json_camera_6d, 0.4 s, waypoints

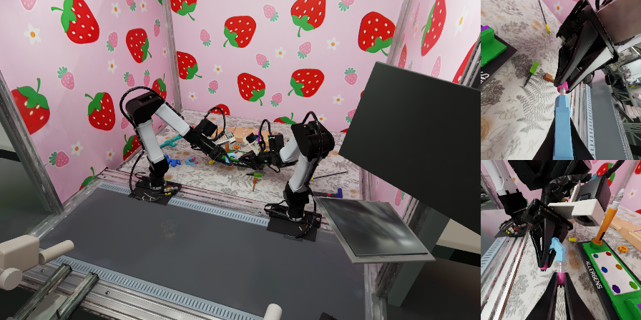R 9 -6 1330, -86 3 50, 42 -50 76, 12. L -47 14 1335, 80 60 -9, -3 -11 -99, 12. Camera 872, 0 -82 -58
{"right": {"position": [0.009, -0.006, 1.330], "rotation": [-0.275, -0.866, -0.418, 0.425, -0.499, 0.755], "gripper": 0.012}, "left": {"position": [-0.047, 0.014, 1.335], "rotation": [0.603, -0.795, 0.068, -0.034, -0.111, -0.993], "gripper": 0.012}}

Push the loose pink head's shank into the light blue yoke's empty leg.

{"right": {"position": [0.007, -0.004, 1.331], "rotation": [-0.257, -0.875, -0.410, 0.433, -0.484, 0.761], "gripper": 0.000}, "left": {"position": [-0.047, 0.014, 1.335], "rotation": [0.603, -0.795, 0.068, -0.034, -0.111, -0.993], "gripper": 0.000}}
